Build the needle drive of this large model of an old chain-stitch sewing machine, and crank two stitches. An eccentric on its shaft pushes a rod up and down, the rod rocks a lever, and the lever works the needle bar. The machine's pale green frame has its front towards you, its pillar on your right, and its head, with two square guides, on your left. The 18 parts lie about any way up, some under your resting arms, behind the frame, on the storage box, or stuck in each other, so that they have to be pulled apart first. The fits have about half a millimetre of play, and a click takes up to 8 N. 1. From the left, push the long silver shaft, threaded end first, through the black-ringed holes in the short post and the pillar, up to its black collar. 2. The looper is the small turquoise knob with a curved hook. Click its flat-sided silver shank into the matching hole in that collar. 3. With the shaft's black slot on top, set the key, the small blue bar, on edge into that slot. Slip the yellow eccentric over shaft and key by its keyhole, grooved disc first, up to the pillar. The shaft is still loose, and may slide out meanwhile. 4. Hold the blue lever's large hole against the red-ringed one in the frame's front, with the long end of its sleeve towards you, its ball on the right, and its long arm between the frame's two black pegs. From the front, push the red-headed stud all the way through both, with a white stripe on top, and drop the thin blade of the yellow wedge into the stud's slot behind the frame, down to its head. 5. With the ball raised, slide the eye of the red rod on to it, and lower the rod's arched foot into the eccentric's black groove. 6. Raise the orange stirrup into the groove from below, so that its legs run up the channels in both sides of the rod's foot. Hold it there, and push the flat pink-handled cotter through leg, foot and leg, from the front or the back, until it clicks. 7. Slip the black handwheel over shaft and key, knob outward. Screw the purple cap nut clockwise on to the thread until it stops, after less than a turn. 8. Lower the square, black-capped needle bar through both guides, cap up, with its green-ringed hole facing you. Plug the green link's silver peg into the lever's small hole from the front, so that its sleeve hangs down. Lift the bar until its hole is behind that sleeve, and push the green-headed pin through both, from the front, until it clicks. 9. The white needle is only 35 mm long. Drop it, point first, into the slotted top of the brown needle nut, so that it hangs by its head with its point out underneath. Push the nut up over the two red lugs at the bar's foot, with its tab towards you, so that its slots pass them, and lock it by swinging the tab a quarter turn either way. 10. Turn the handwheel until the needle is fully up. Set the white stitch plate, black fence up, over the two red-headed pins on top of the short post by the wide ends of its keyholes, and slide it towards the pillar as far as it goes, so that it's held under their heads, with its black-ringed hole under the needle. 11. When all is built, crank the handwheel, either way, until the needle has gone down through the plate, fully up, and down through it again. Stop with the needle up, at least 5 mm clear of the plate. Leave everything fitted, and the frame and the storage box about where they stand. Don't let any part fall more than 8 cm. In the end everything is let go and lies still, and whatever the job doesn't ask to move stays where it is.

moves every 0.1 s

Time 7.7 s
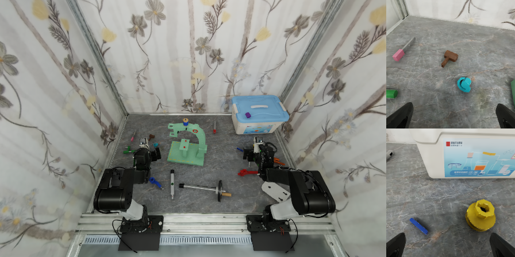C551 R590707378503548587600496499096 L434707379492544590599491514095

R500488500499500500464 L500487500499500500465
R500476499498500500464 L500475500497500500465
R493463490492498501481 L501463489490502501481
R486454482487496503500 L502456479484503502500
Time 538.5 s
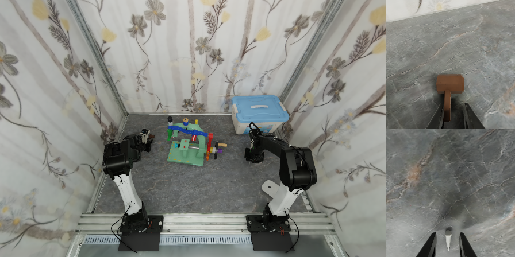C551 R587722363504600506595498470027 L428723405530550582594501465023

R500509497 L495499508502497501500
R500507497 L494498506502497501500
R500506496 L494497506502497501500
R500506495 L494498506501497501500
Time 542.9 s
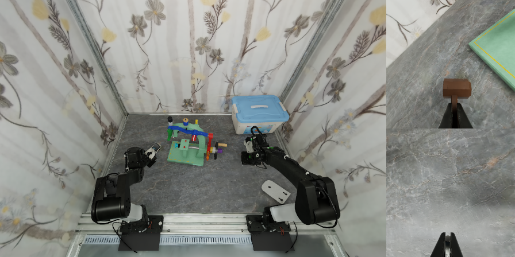C551 R570706357478591536597523504006 L444707372529549582571546447006

R472475505518487509495 L526492477510508517495
R472473505519487509495 L527493479511508517495
R471473505519486509495 L527494479511508517495
R472473504519486509495 L526495480511507516495
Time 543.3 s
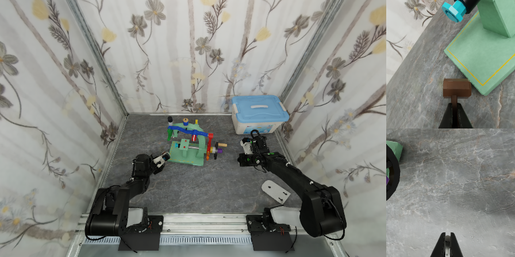C551 R563702355467584543594528517006 L455708363532549581556559442006

R472471505519486509495 L526495481511507516495
R471470504520486509495 L527496482512506516495
R471470504520487509495 L526497483512506515495
R471470503520487510495 L525497483512505515495
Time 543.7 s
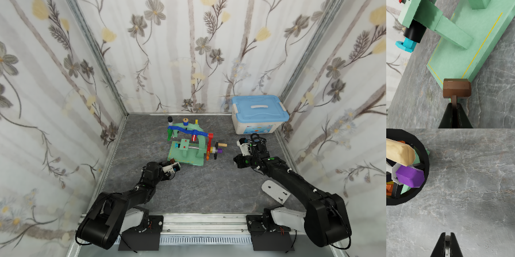C551 R556698354456576548590532531006 L467711354535549580539570440006

R471469504520487510495 L525496485513505514495
R472468504520487510495 L525494486513504513495
R472467503520486510495 L526494487513504513495
R471465503521486510495 L527495487513504513495
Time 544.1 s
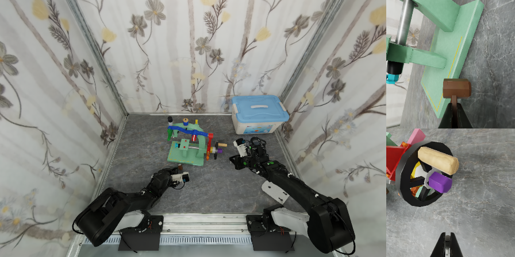C551 R550695353446566551583534544006 L479714346539548579520579442006

R472465502521486510495 L526495488513504512495
R471465501521486510495 L526492489514504511495
R472464501522486511495 L528488489515504510495
R472464500522487511495 L530485490515504508495
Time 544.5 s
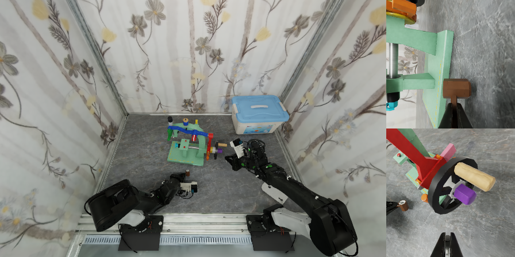C551 R543691352435556552575533557006 L489716339541547578502586448006

R472462500522487511495 L533476495516504507495
R471460499522486511495 L536467499517504505495
R473460499522487511495 L536464500517505504495
R473461498522486511495 L530460504517504502495
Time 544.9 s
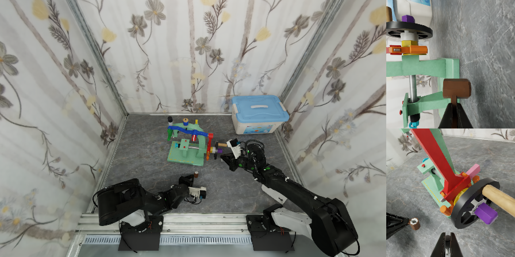C551 R536685351426544551565530569006 L501710335546538580491592461006

R473463497522486511495 L524458508518503501495
R473464497521487511495 L521454510518502499495
R473466497521487511495 L517448514519500495495
R473465496521486511495 L513444517520498493495
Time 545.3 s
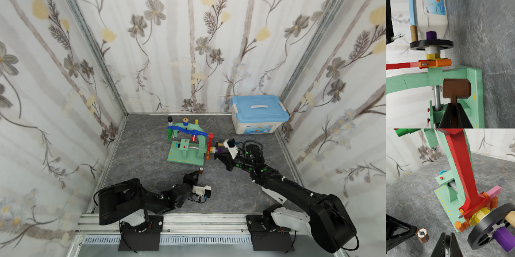C551 R529680350417531547555525580006 L507701338549527583489596476006

R475465496521487511495 L508444519519497491495
R472462494523486512495 L505447519517496490495
R469459492525484513495 L501449519515494490495
R471460491524484513495 L500461514511495492495
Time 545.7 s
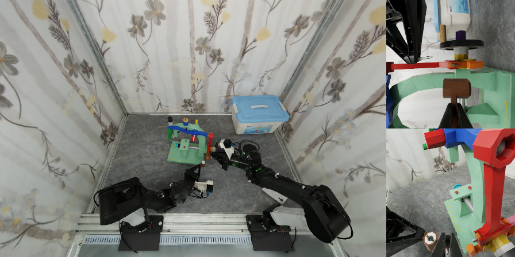C551 R521676349410519539542518589006 L509689342548512587496599489006

R475462492523486512495 L500471510508496494495
R480461493521489511495 L500480507505497495495
R483462494520491511495 L500484506504498496495
R486464496517493509495 L500485506503498496495
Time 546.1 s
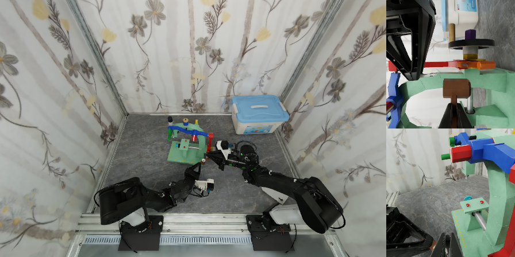C551 R516673347406509531532511594006 L509687342548508588497600492006

R489470498515494508495 L500486506503498496495
R491476498514495508495 L500487505503498497495
R492482498513495507495 L500491503502499497495
R493485498512496507495 L499495501
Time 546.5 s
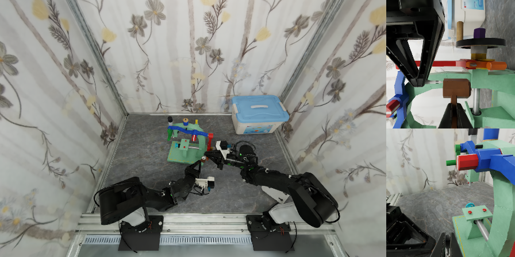C551 R514672348404505528529507596006 L509684344546504588500600495006

R494485497511496506495 L499498500
R496484496510497505495
R497485496509498504495
R498486496508498504495
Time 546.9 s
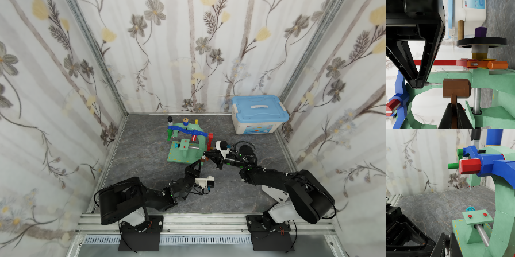C551 R513671348404501527527504596006 L509684344546504589501600495006

R498487496507498503495
R498488496506499503495
R498491497505499502495
R499493498504499502495
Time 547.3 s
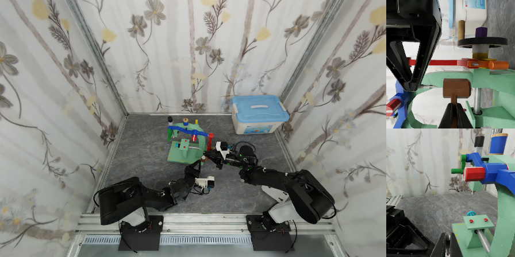C551 R513669347403499526526500597006 L509683344546504589501600495006

R500495500
R501497500
hold
hold
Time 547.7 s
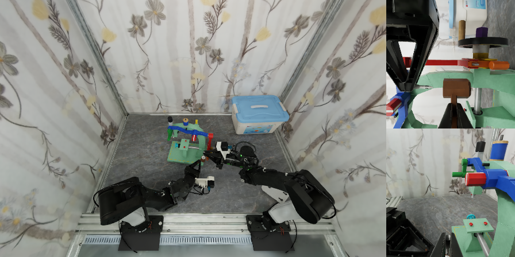C551 R513668346403497525525498597006 L509683344546504589501600495006

hold
R500505500
R500510500
R500510500
R500513501
R500511501
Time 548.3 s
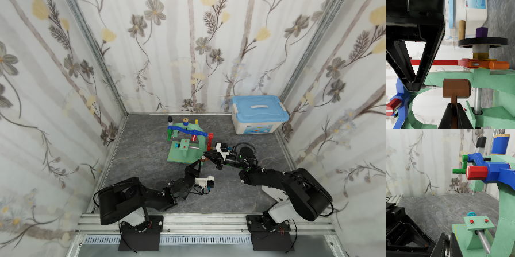C551 R513671346403497525525499597006 L509683344546504589501600495006

R500511500
R500511501
R500510501
R500510501
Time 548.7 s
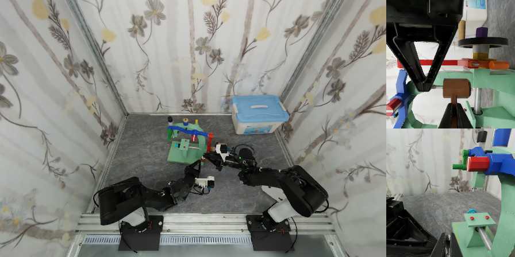C551 R513674346403497525525499597006 L509683344546504589501600495006

R500508501
R500506501
R500503501
R500502500
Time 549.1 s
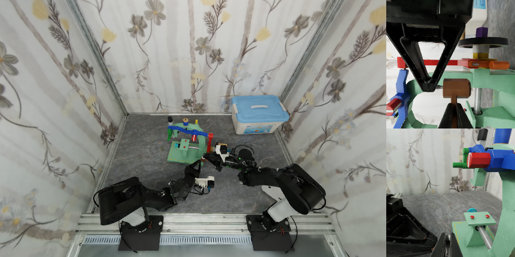C551 R513675346403497525525498597006 L509683344546504589501600495006

R500503500
R500504500
R500504500
R500503500
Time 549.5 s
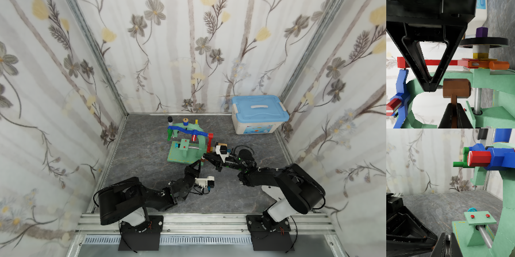C551 R513675346403497525525498597006 L509683344546504589501600495006

hold
hold
hold
R500500500500500500514
R500500500500500500510
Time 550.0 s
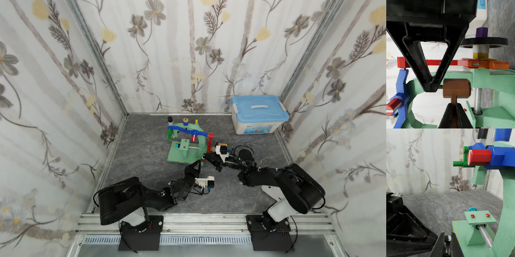C551 R513675346403497525525498597012 L509683344546504589501600495006

R500500500500500500507
hold
hold
hold
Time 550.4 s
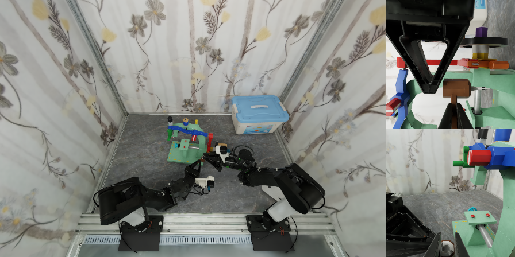C551 R513675346403497525525498597016 L509683344546504589501600495006

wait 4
R511496498 L491496505500497498495
R522492495499501499500 L482492509500493494495
R532493492496502494540 L469489514500488491495
R537493490494504490540 L461488517500485488495
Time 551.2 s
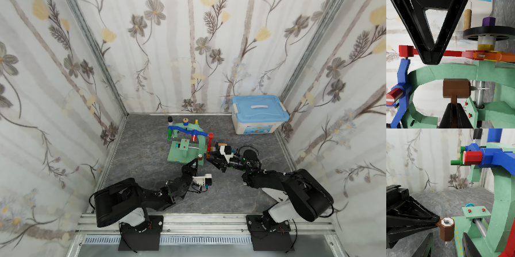C551 R519673345404499527527499596044 L503681346541502591506600495006

R531500490493503488540 L463490516500486489495
R530518488488503485540 L461491516499484488495
R532531488484504482531 L459492516499483488495
R530531489484504483512 L462494515499484489495
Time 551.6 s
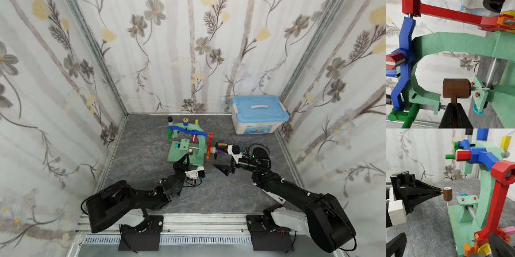C551 R529673343406511533533500594094 L491679351526499597518598496006

R531529486485503483500 L459500515498482493495
R532528485485503482500 L458505514496481496495
R530521487487503484500 L461506513496482498495
R533516484488503484500 L461507512496482500495
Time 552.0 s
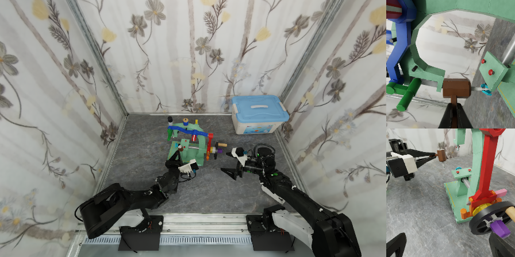C551 R539680341412530536540506592095 L479678355509500600524597498006

R536516482487503483500 L461510513495482502495
R529514483489502486500 L468510510496486503495
R531514480488501485500 L473509510496487504495
R534516479488502484500 L476508510497489504495
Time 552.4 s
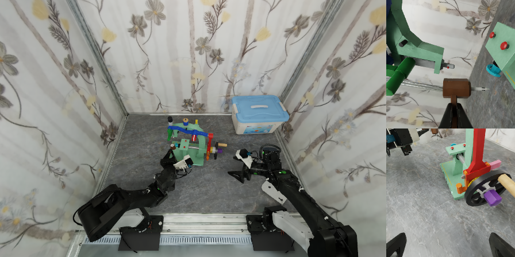C551 R549685338419547536545509589095 L470680359495503600522597498006

R531511483490502486500 L481507509497491504495
R532512480490502485500 L483507511497491504495
R534514478488503484500 L487508513498492505495
R530511482490503487500 L489506512498493505495
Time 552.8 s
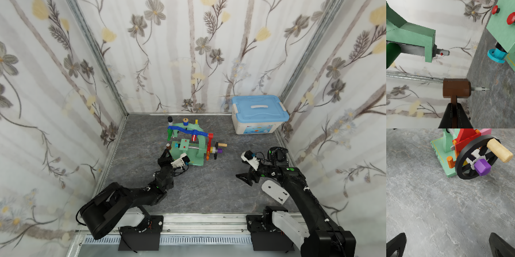C551 R560689335429561536552510585095 L464684361487507599518598496006

R532511480489503486500 L494503514500493504495
R534512479488502484500 L498497516502492503495
R529509482489502487500 L500496515502493502495
R531509480489502486500 L502495514502493502495
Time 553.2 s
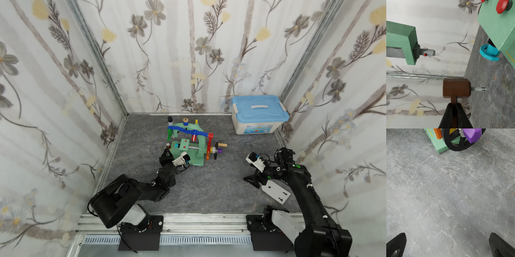C551 R570693332441573533558510581095 L464687364481509598514599494006

R534511478488503484500 L503494513503493502495
R529507481490502487500 L504495512503494502495
R531507481489502486500 L505496510502494502495
R534508480488503485500 L506495509502493502495
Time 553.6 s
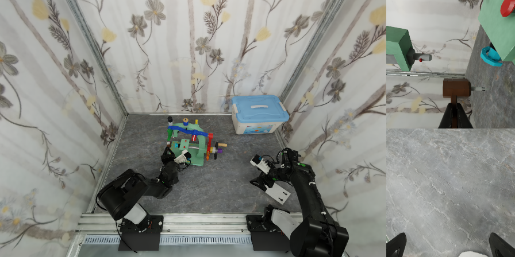C551 R580697329454584530563508577095 L464688367476508597512599495006

R529506481489503487500 L506495508502494501495
R531506480488503486500 L507497508502495502495
R535507479487503485500 L506498507502495502495
R530505482489503487500 L506497506502496502495
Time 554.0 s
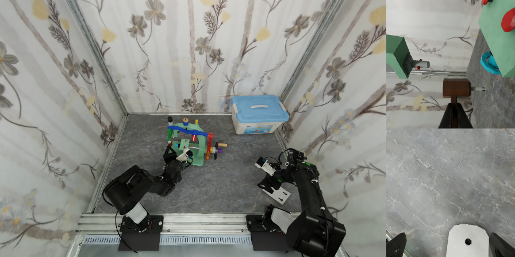C551 R591701326468592523569505572095 L466688369472507596510599496006

R532506481489503486500 L507496507502496502495
R535506480488503485500 L507496507502496502495
R530504482489504488500 L506497507501496502495
R531505482488504487500 L506499506501496502495
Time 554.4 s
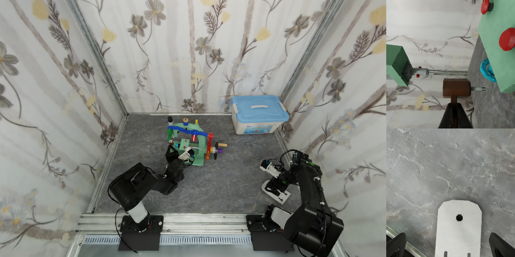C551 R601704322482597515573502568095 L468688370470506595509600496006

R530504483489503487500 L506499506501496502495
R531504484490503487500 L507500506501496502495
R521501488493502491500 L505499505501497502495
R514504491494501493500 L505498505501497502495
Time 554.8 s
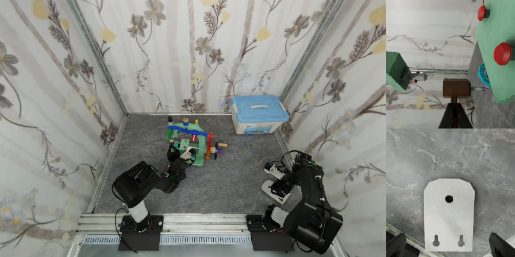C551 R609707320495599509575498566095 L469689371467506594507600496006

R508508492495501495500 L506498505501497502495
R506512491495501496500 L507498506501497502495
R503511490495501498500 L506498505501497501495
R501505491496501499500 L506497505501496502495
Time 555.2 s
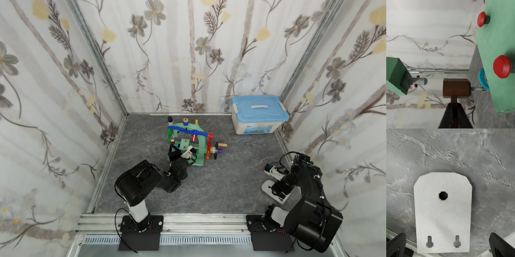C551 R612710320500600507575496565095 L470689372466505594506600497006

R499501493497501500500 L506496506500496502495
R498500492497501501500 L506495505500496503495
R497500491496501502500 L504495504500497503495
R496500491496501502500 L502495502499497503495
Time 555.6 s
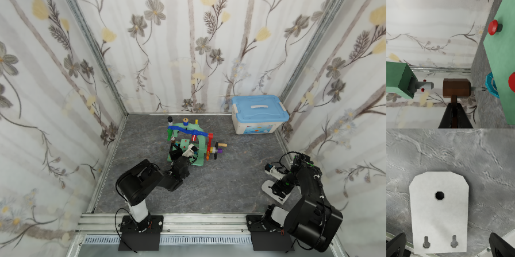C551 R612710320501600507575495565095 L471687373463504593506600498006

R495500491496501502500 L502494502499498503495
R496500492497501502500 L503493502
R497500494 L503492502
R498500496 L503492502
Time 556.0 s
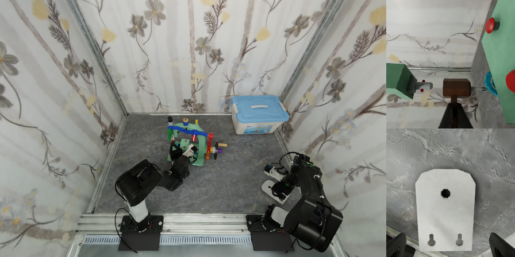C551 R611710318499600504576498565095 L471687373463505593504600497006

R499499498 L503493502
L503493502
L503493502
L502494502
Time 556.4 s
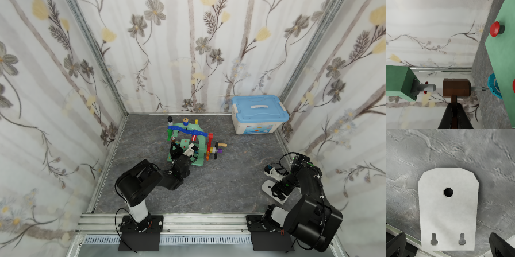C551 R611710317499600503576499565095 L471686373462504593504600497006

L501497501
hold
hold
hold
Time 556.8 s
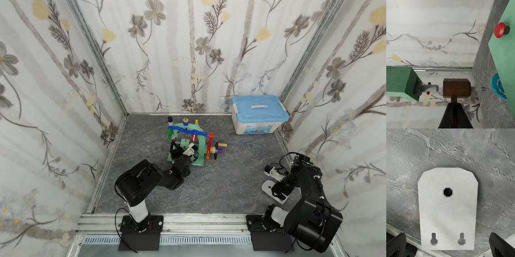C551 R611710317499600504576498565095 L471685373462504592504600497006

hold
L500499500
L500498500
L500496500
L500495500
L501495500
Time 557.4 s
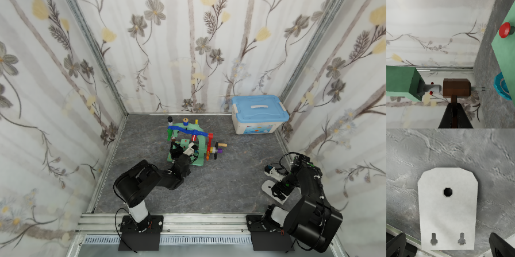C551 R611710317499600504576498565095 L471684373462504592504600498006

L501496500
L500497500500500499495
L500497499
L500496500
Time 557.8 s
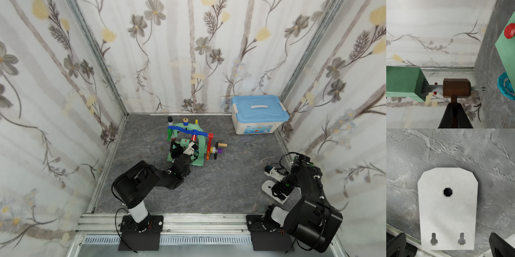C551 R611710317499600504576498565095 L471683373462504592503600497006

L500496500
L500497500
hold
hold
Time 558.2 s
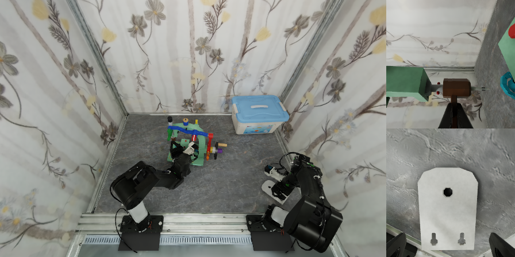C551 R611710317499600504576498565095 L471682373462504592503600497006

hold
hold
L500498500
L500496500501501498495
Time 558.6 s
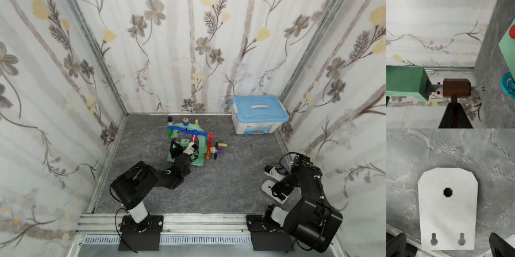C551 R611710317499600504576498565095 L471682373462504592504600497006

L500495500
L500495500
L500496501501501499495
L500495501
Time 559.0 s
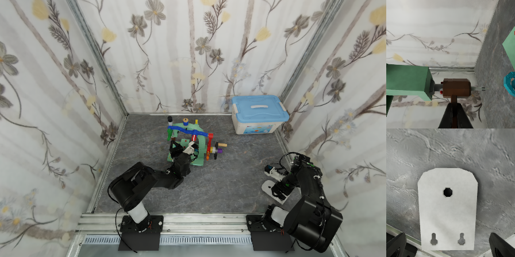C551 R611710318499600504576498565095 L471681373462504592505600497006

L500494501
L500492501
L500491501502501498495
L500490501502501497495
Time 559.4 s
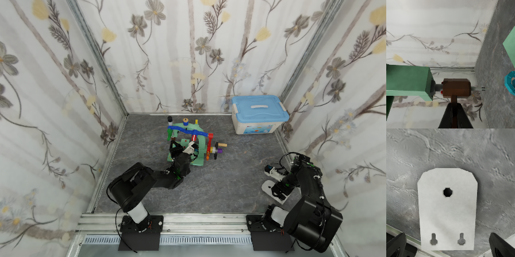C551 R611710318499600504576498565095 L471681373462505593504600497006

L500490501503501497495
L500490501503501497495
L500491501503501497495
L500491501503500497495
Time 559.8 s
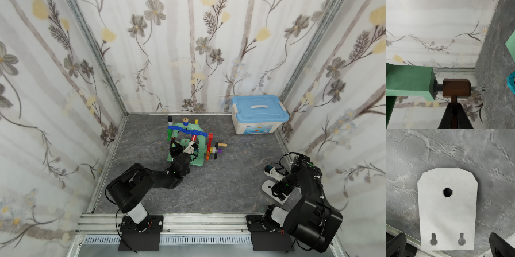C551 R611710318499600504576498565095 L471680373463505593504600497006

L500492501503500497495
L500492501503500497495
L500492501503500497495
L500493501503500497495
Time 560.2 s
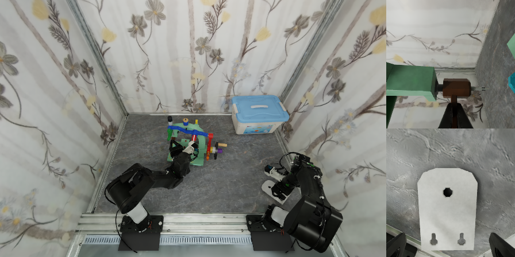C551 R611710318499600504576498565095 L471679373463504593505600497006

L500494501503500497495
L500495501
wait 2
L502500501500504500495
L503500502500507501495
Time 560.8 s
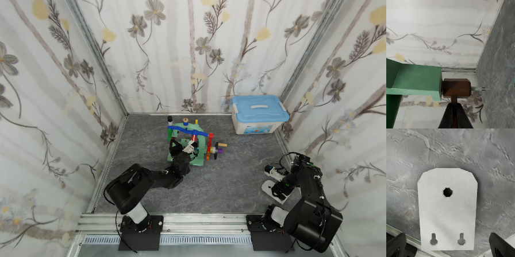C551 R611710318499600504576498565095 L471678373463503593506600499006

L505500503500512502495
L507500503500517502495
L507501502500522502495
L508502502500526502495
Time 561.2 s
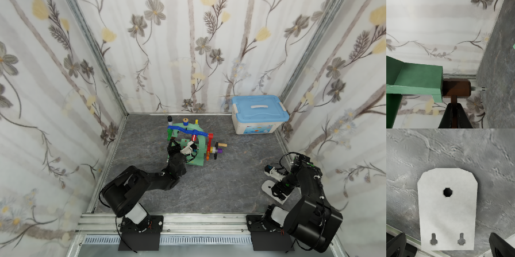C551 R611710318499600504576498565095 L471678373474503596506600498006

L508502502500528503495
L509502501500529503495
L509502501500530503495
L510502500500531502495
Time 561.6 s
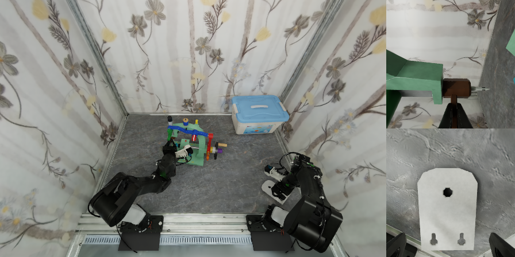C551 R611710318499600504576498565095 L470678374497503600504600497006

L510502500500531502495
L510502499500531502495
L510502498500530502495
L510502498500530502495
